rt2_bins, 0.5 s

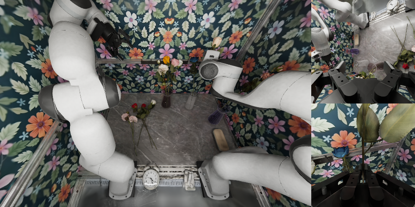R 577 -268 481, 82 -36 -44, -39 -92 3, 5. L 492 240 604, -31 -64 -70, 0 74 -68, 85. Camera -91 84 916, 61 0 -79, 0 -100 0

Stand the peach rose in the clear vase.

0 129 127 76 131 132 127 254 128 128 128 128 128 128 0
